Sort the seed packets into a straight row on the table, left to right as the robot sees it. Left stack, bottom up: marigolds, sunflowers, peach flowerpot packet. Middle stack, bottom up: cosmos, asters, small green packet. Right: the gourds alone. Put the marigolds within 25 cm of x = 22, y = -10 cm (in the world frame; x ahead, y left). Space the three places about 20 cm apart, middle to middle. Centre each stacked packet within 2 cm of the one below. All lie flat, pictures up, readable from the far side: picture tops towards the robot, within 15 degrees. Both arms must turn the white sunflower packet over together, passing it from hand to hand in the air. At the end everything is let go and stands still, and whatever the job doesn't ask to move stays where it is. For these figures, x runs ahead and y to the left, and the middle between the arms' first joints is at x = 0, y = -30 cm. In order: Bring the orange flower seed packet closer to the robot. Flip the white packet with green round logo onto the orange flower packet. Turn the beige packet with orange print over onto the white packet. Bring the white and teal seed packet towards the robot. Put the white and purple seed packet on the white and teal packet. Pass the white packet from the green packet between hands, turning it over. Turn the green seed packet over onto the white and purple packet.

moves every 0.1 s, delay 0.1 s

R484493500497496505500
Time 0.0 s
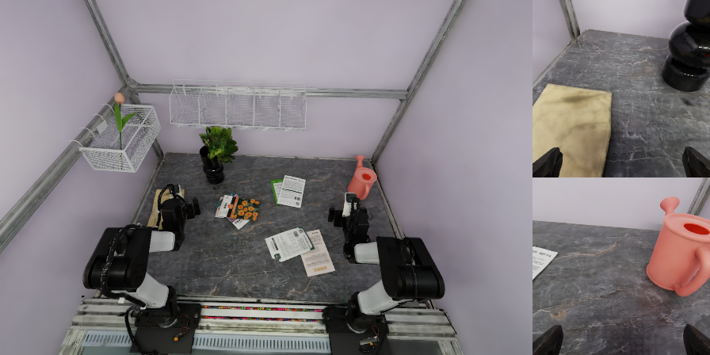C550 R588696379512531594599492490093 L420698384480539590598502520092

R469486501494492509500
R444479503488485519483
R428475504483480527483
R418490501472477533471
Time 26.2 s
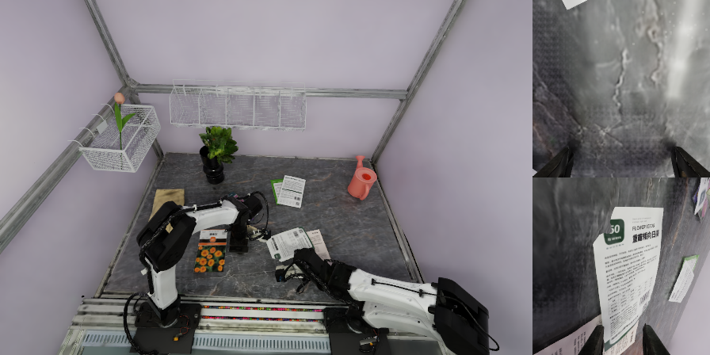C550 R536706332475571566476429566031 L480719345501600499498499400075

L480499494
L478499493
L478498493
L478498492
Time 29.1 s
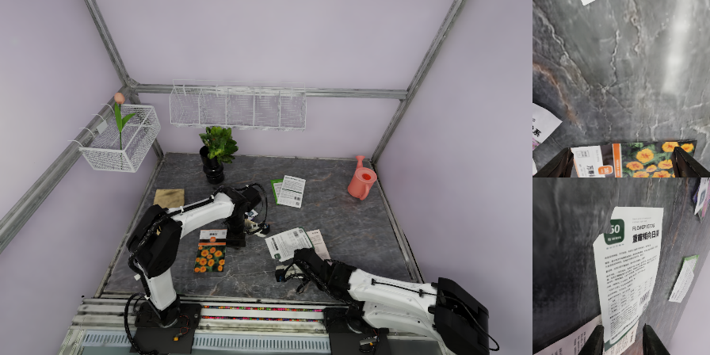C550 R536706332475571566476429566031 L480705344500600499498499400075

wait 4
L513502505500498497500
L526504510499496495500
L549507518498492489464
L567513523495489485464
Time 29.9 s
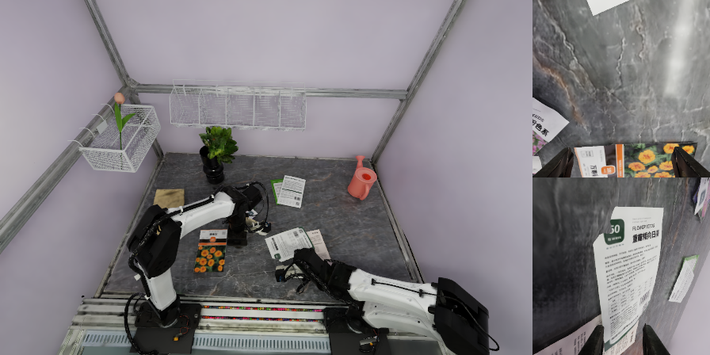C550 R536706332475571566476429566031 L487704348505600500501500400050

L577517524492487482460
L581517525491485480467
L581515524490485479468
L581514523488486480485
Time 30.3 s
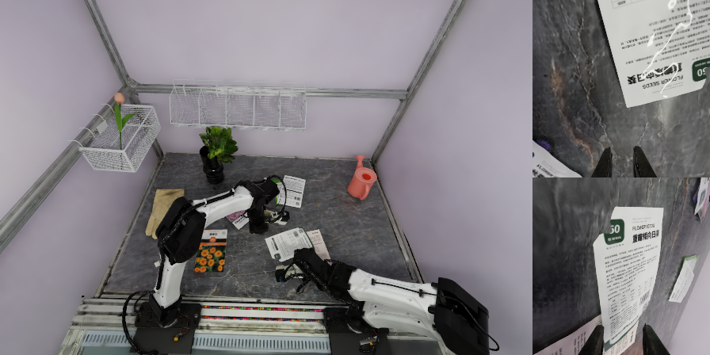C550 R536706332475571566476429566031 L507707355519598497512494401000

L570513518489489483500
L559513513489492486500
L536512503491495492500
L520511498492497495500
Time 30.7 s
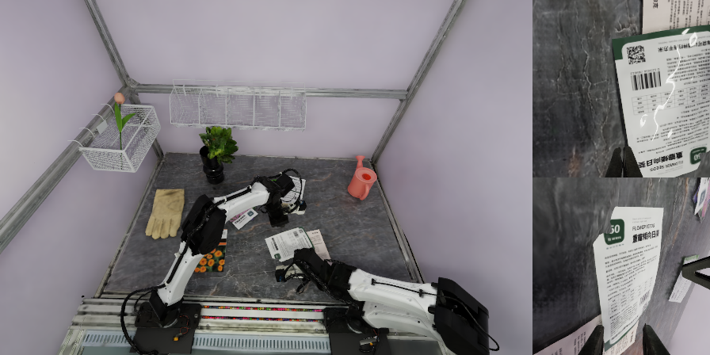C550 R536706332475571566476429566031 L526708362534594493520486403000

L509511495494498498500
L506511495495499499500
L506511496496500499500
L506511496496500499500
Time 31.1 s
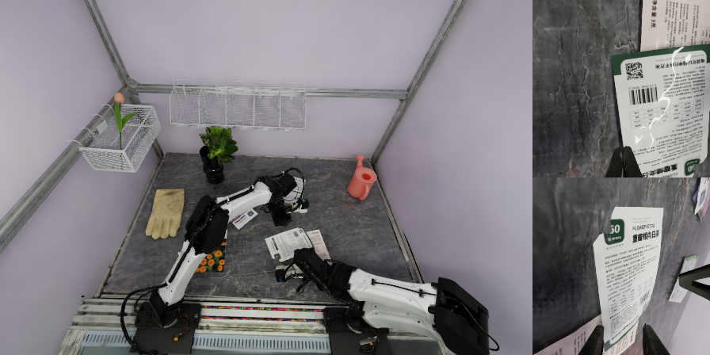C550 R536706332475571566476429566031 L527708361535593492521484404000

L506511497496500499500
L505508498
L504503500
L502499501
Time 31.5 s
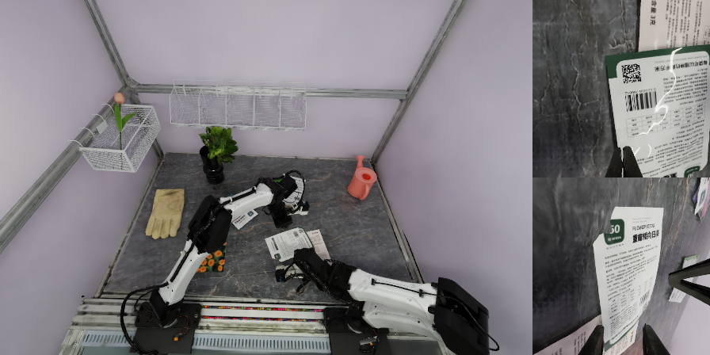C550 R536706332475571566476429566031 L528712360535593488521480404000

L501497502
hold
hold
R500499498 L496497498503508505500
R499499497 L492495496505515510500
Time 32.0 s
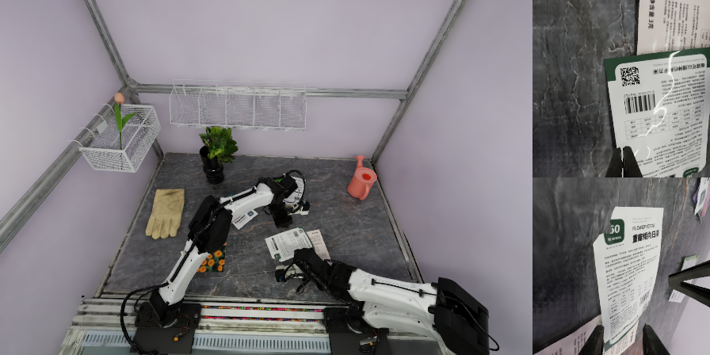C550 R536706332475571566476429566031 L528711360535593488521480404000

R500499497 L487499493507522514500
R501498499 L480507489506525518500
R502498500 L477512489504519516500
R502498501 L479512493502512512500
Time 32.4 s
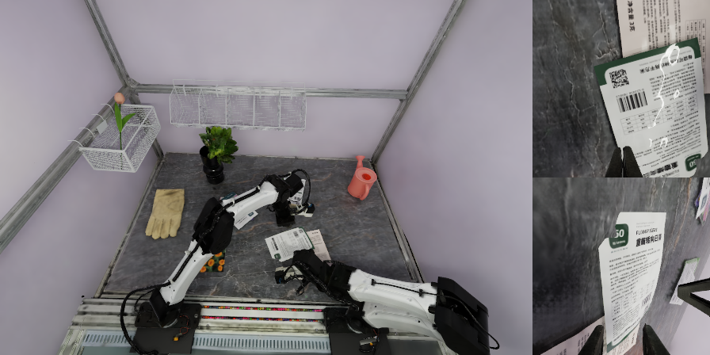C550 R535707331475571565475430567031 L528709359525596489502488401000

R501497501 L483508497501507509500
R501497502 L486507499501504507500
R501498501 L488506499500503506500
R500498501 L490506500500502505500
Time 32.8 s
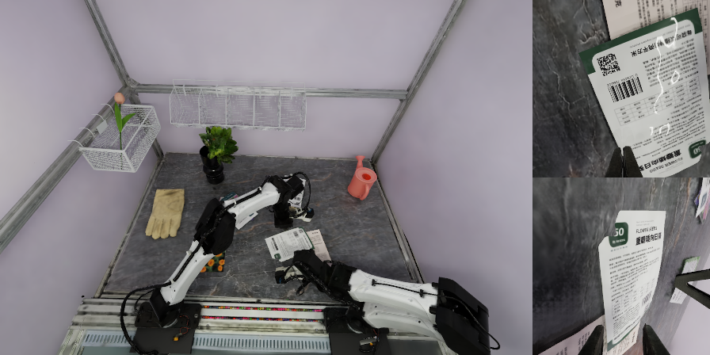C550 R536706331475571566476430567031 L526709358521597489498489401000

R500498501 L492505500500502504500
L495504500
L497502501
hold
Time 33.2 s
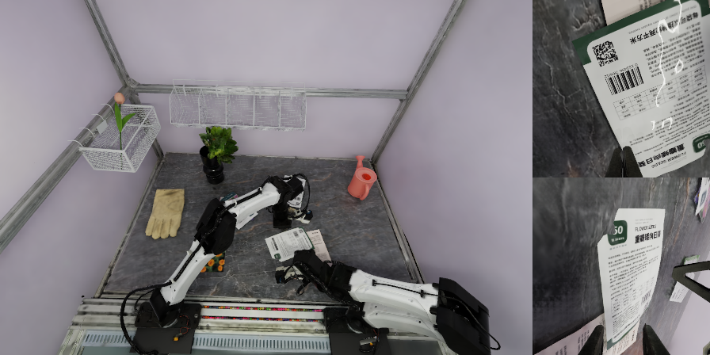C550 R536706331475571566476429567031 L524711358518598489497489401000

hold
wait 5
R498510504 L505506501500499499505
R497522507 L509514501
R497528507 L509519501
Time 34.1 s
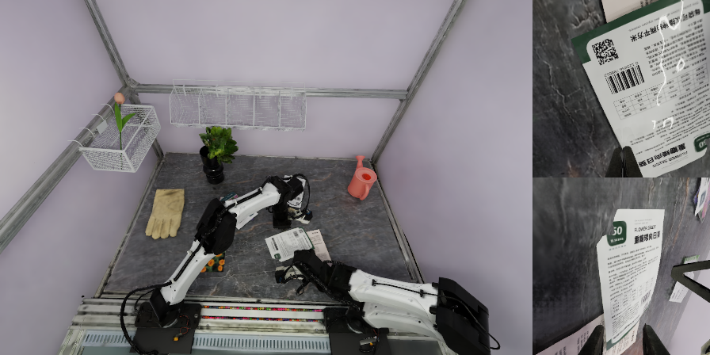C550 R536709332476571566476430567031 L525713358517598488497489401000

R498528506 L508520502
R495516505501498503500 L506517501
R491505506503498505500 L504517499
R495505503501498503500 L502514498
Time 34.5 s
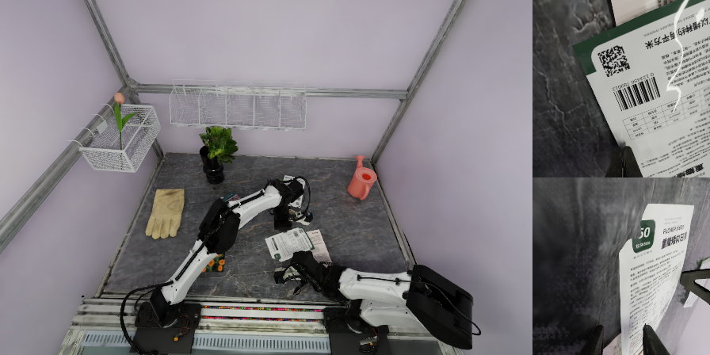C550 R535715333477571566475430567031 L526717359518598489497489401000

R498504500 L502510498
R499505501 L502507498
R499505502 L501506497
R497506507 L501506496
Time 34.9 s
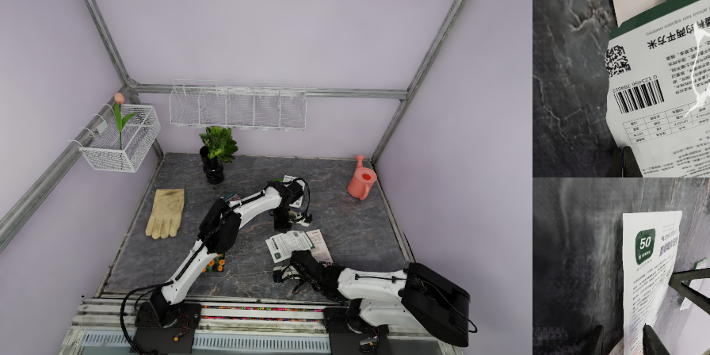C550 R534715335476570567476429566031 L526718359518598489497490401000

R495505512 L500506496
R493505515 L500505496
R492505515499497500500 L500505496
R494507506498497500495 L500505496
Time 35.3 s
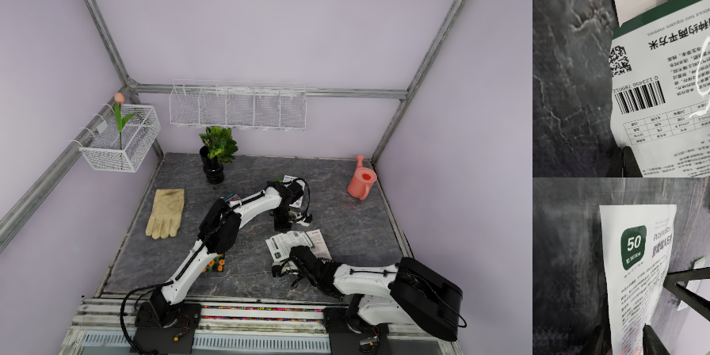C550 R533715340477569568478428565030 L526718359518598489497489401000

R497510499498496500495 L500505496
R500512492498497499490 L500505496
R502514490498497499490 L500505496
R503514490498498499490 L500505496
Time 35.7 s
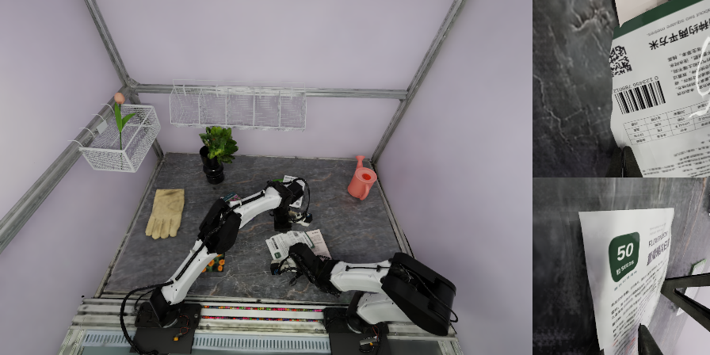C550 R533716340475569568477428565018 L526718359518598489497489401000

R503513491498498499491 L500505496
R503512492498498499492 L499494496
R504512492497498498493 L499483496
R504507492498498498493 L484466496
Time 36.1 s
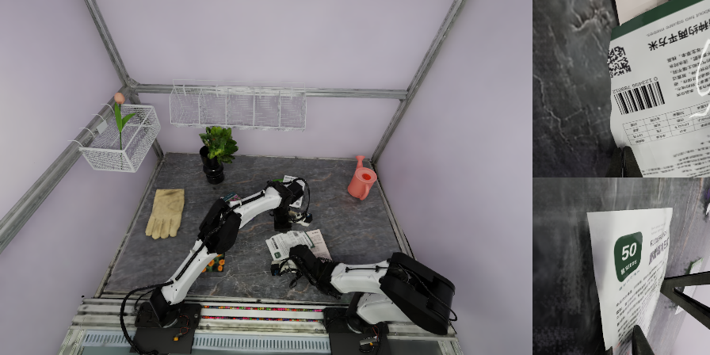C550 R532714341474565571480424562012 L525718359517598489497489401000

R505503491499498498494 L471450496
R505491493503497499495 L461440497
R504481496507497499495 L457430500502500497500
R503478502509497499495 L469444502502500496500
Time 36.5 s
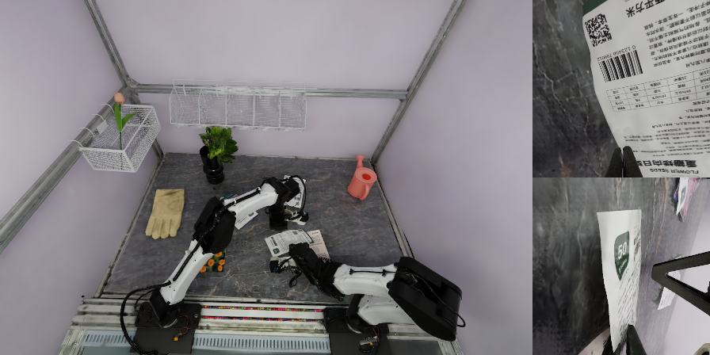C550 R531706342470558576484418555004 L516705359517598489499489401000

R500477509511498500500 L481464499501501497500
R500486509508499499500 L492483495
R500492507506499499500 L496490495
R500494506504500500500 L497489495
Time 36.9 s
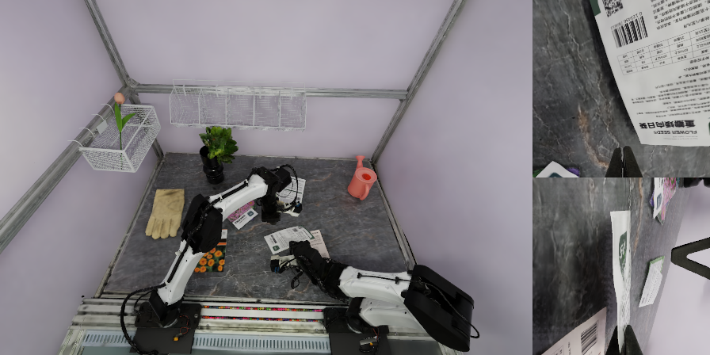C550 R531703343469554578481416550002 L513702360517598489499489401000

R500495505503500501505 L498488496
R500496504503500501500 L499488497
R500496504 L500488498
R500497503 L500489500
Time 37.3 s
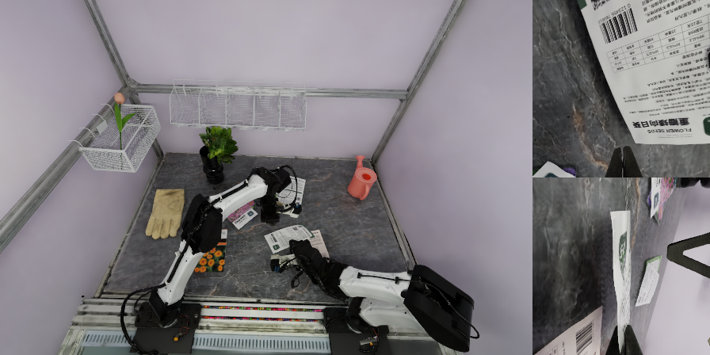C550 R530702344469552580482414548002 L513700358518598488497488401000

L500492501
L500497501
R501503499
R501504498 L500502502
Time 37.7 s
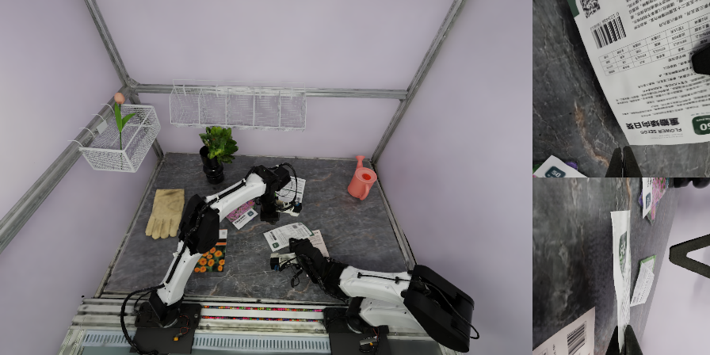C550 R530701344468551580482414547002 L513698358519598488497489401000

R501503498 L500502502
R501503499 L500502502
L500502502
L500502502
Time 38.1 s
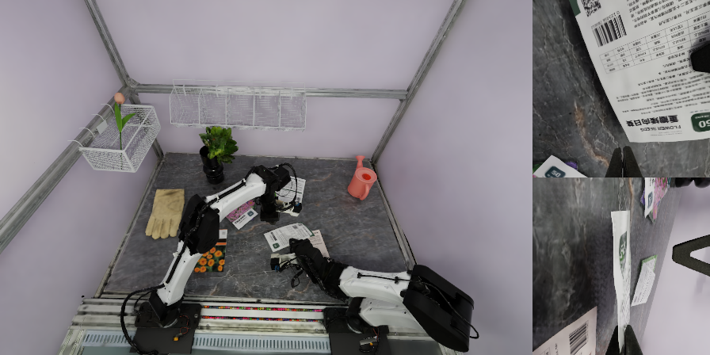C550 R531701344469551580482414548002 L513698358519598488497489401000

L500502502
L500502501
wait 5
L487497490495489500500
L474493480490479499500
L460484471481461497514
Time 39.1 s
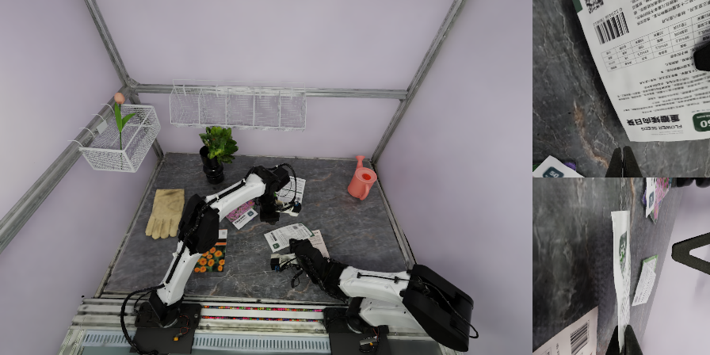C550 R531702344469551580482414548002 L509701356517597485504484401000

L457471471478447494509
L461467474474438493513
L466470475469434494507
L473475478464434495514
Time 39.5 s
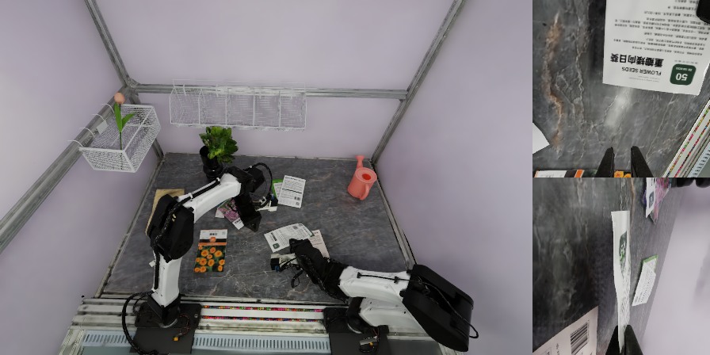C550 R531702344469551580482414548002 L491692348534591475559459431018

L476478479460435496510
L478477480457437496514
L479475480454438496510
R492489501494500503500 L481473482451440496514
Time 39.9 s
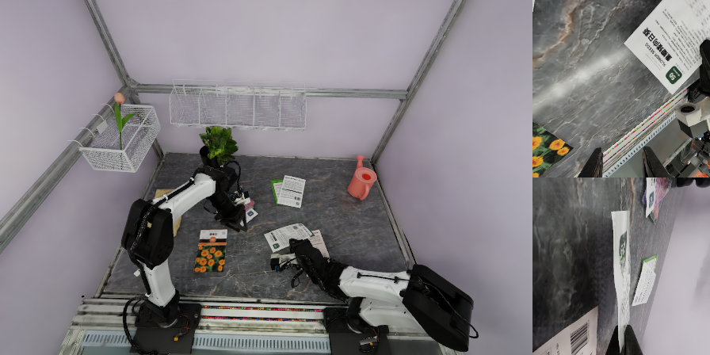C550 R531702344469552580482414548002 L482687345554579471582443499035

R485479503489499505500 L484472483449441495509
R468464505475498511500 L487471486446444494506
R455454505463497518500 L489469487443445493500
R455458496447499521500 L493466493441448491500
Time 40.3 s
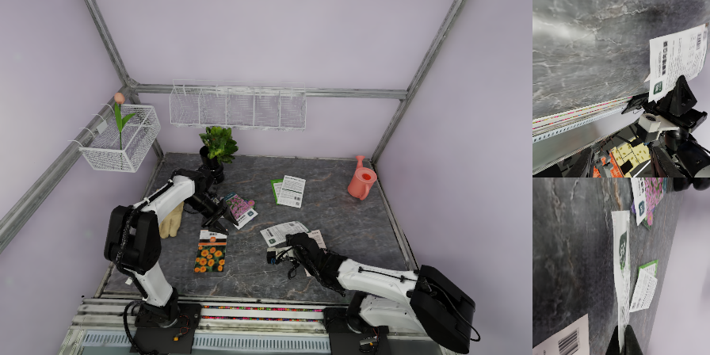C550 R520687350461560570494422563002 L475680344574563474560457567043

R460473482435499521500 L497464495439450490500
R473483465426502520500 L504464499444458489500
R481482454421505521500 L509465502450465489500
R489484450429506518500 L510474500464477491500
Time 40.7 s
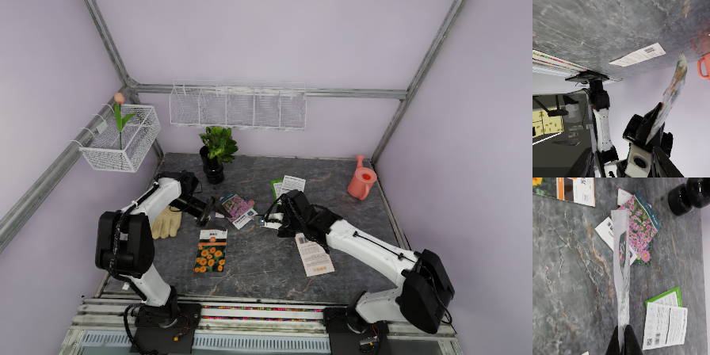C550 R511678352448577536511464593002 L475673345586547481527490596043

R494484452438506516500 L507483499477487494500
R497492458457503510500 L504491497486493496500
R498494468472500506500 L502494497491496497500
R498493478484499504500 L502495496494498498500
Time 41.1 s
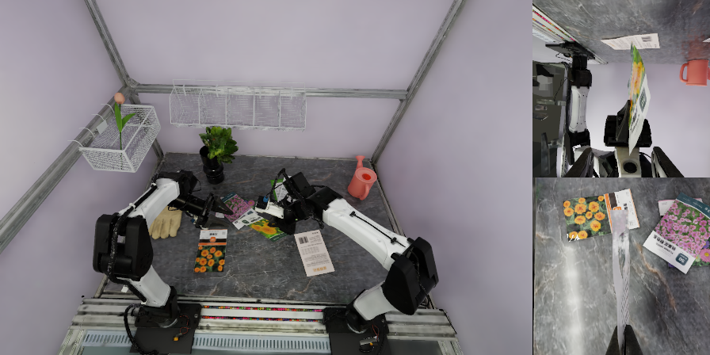C550 R510676343439579504520511597002 L476669346589541483516505599043

R498492487491498503500 L501496496495498498500
R497491491494498503500 L501497496496499499500
R497491494496498503500 L500498496497499499500
R498493495497498503500 L500498497
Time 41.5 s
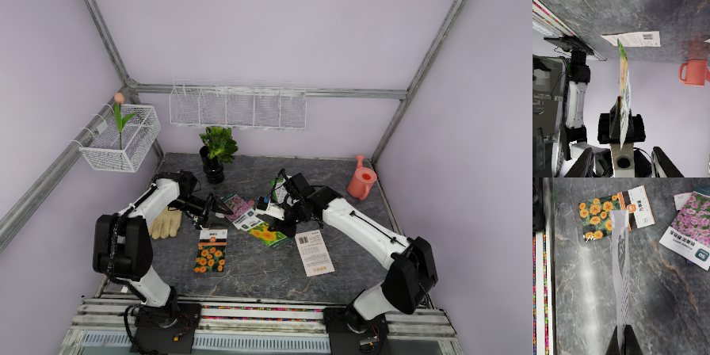C550 R509675341438578499519516597002 L476669346590540483515508599043

R499497497 L500499497
hold
hold
hold
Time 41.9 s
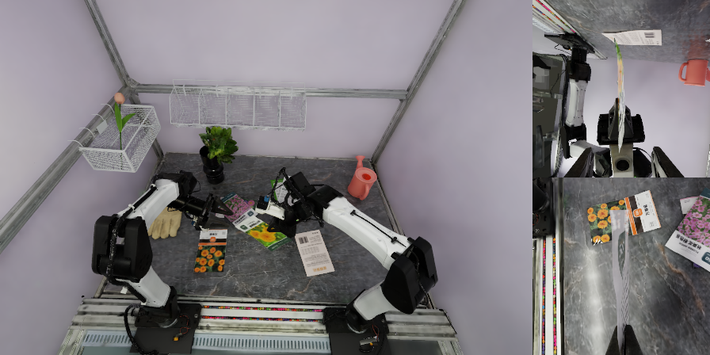C550 R509674340437577497518519597002 L476668345590539483515509599043

hold
hold
R500500501501500500490 L508505500498502501500
L517511500497504501500
L523514500497505501489
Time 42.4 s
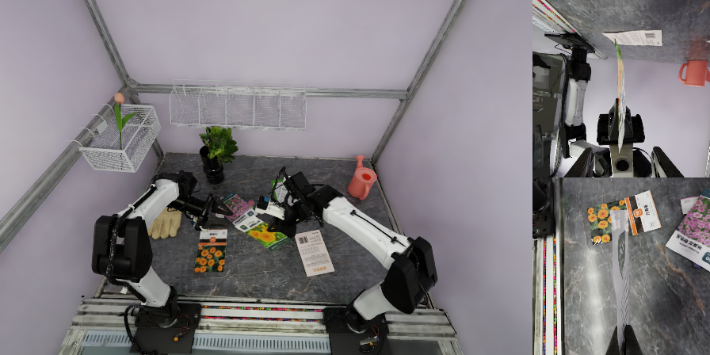C550 R509674340437577497518519597002 L477669345590539482515510598043

L527517499497505501489
L525518501498502501485
L523517503499500501491
L516511505500499500470
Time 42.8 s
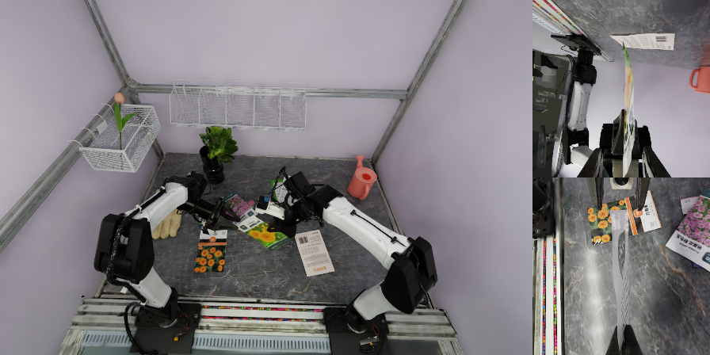C550 R509674340437577497518519597002 L485674342589540476519516597017

L510503507502499500475
L506499506503500500490
R500500502 L505498503
L505498503
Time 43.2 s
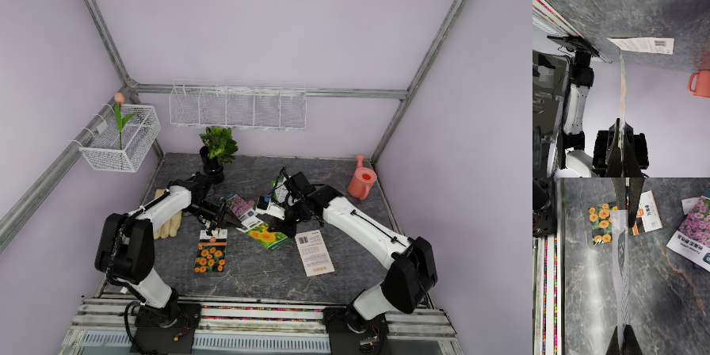C550 R509674340436577496517519597002 L486675343589540478518515597000

L505498502
R500500501500501500523 L505498502
R499500501500501500523 L504498502
R499500500500501500516 L503498501
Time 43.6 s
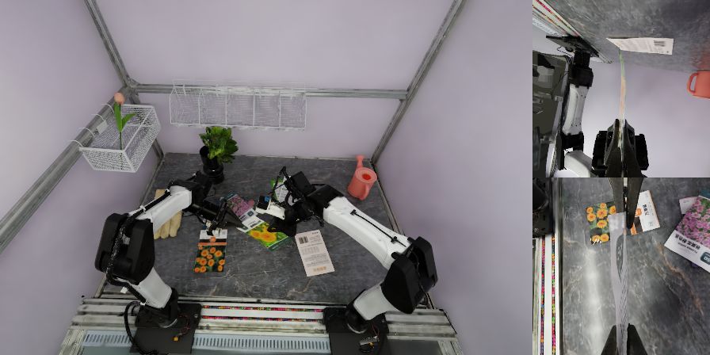C550 R509674341436577498518517597023 L487675343589540477519515597000

L499499503
R501501498 L498500503
R501501497 L498500502
R501501497
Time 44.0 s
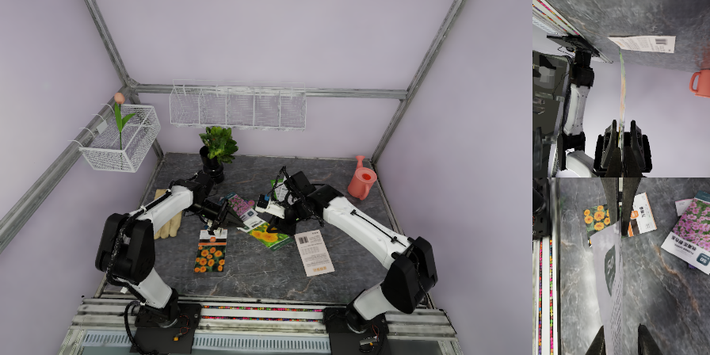C550 R509674341436577499519517597023 L488674343589540477519514597000

R501501497
R501501497
R501501497
R501501497
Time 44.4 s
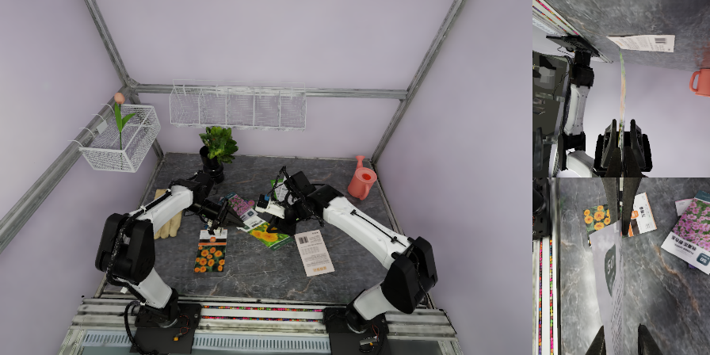C550 R509674341436577499519517597023 L488674343589540477519513597000

R501501498
R501501498
hold
hold
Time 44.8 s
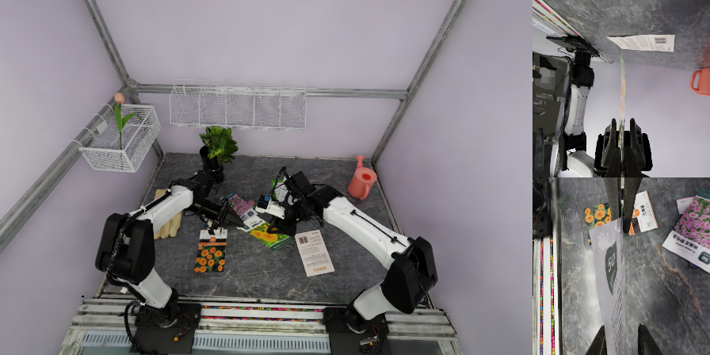C550 R509674341437578498519518596023 L487674343589540477519513597000

hold
R505495500 L500501500500500500505
R509489500
R518478501
R524467503
R532472508506503501500 L496485496515504504500
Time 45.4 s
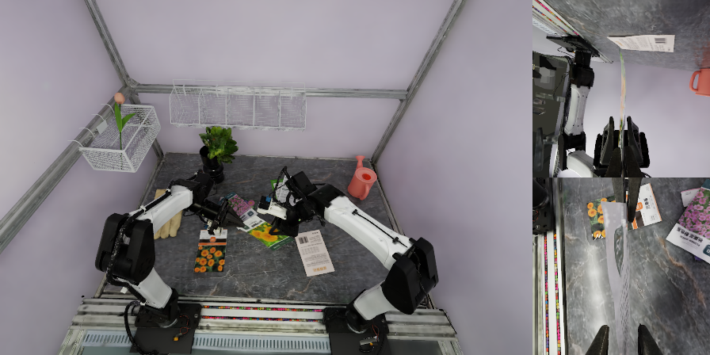C550 R514670341438579499521518596023 L487674343588541477519513597001

R537486509509505501500 L491469493530507509500
R550504512515512498500 L485456487548514517500
R562516519520519494500 L481452482559520524500
R569518528527526492500 L477468478560526532500
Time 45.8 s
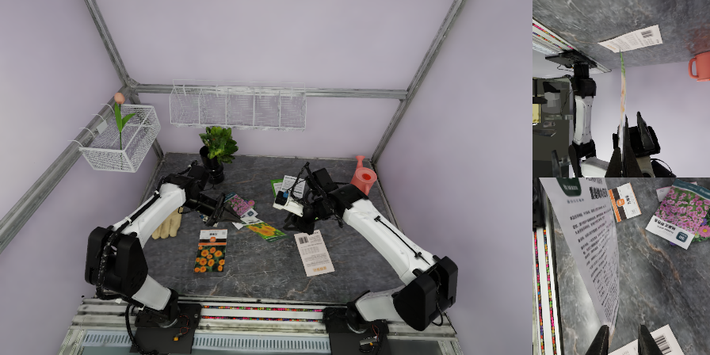C550 R531672341442580516535506593023 L484658341581558492532469590001

R570513536532530491500 L475487478558530540500
R571511541533532489500 L471505481553532547500
R572509544533535488500 L467513484551533553500
R574508545531536488500 L465518489549535556500
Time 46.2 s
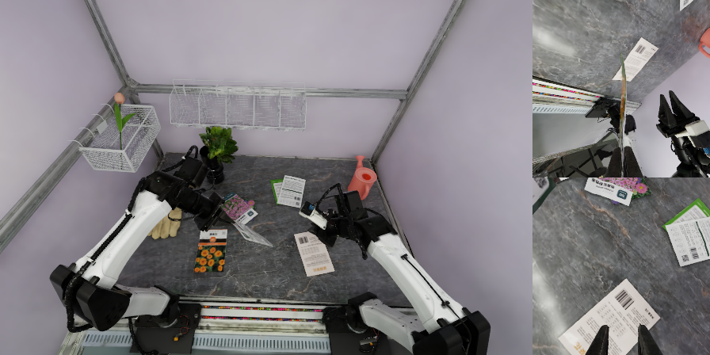C550 R551678345459577549558480579023 L479656332556582505568450554001

R576506544530537488500 L463521494547535559500
R567499540526531490500 L463525500545536560500
R556494536523525492500 L462530503543536562500
R535487528518516495500 L463532506541537562500
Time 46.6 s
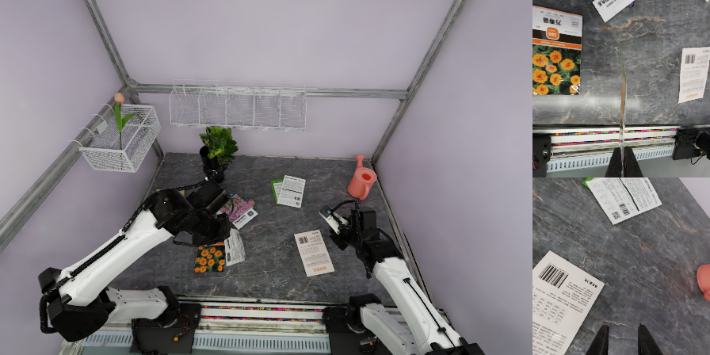C550 R572685352488569571575459552023 L473665324516595528599484500001

R519485521514509497500 L466529509541538561500
R509483515510504498500 L469528511540539560500
R506485512508503499500 L474527511539540559500
R506489510506502499500 L477536509537539561500
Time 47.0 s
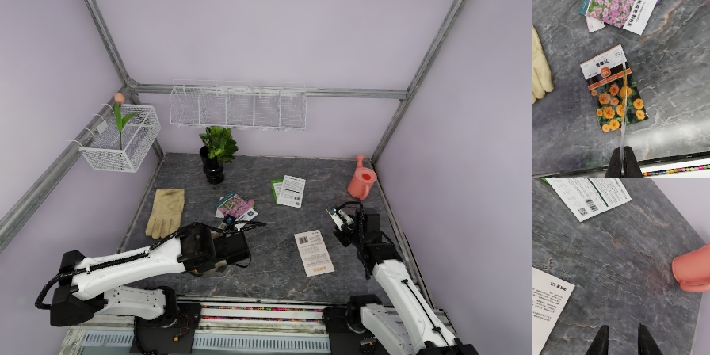C550 R575684355493564577577454545023 L466678322488574566578548460001

R506489509506502499500 L470552505536536568500
R505491507505502499500 L473555502530531565500
R502494505503501499500 L488541502526529549500
R501497503 L504515506520520521500
